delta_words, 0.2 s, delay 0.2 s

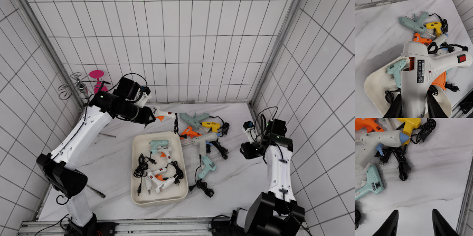R 308 719 425, -14 87 47, 96 0 28, 47. L -122 603 507, 46 81 36, 86 -30 -42, 34. Camera 891, 0 76 65, 100 1 0

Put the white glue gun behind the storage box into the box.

R right 0 open 1 L right 4 up 28 near 52 tipaway 5 ccw 23 tipright 1 close 34
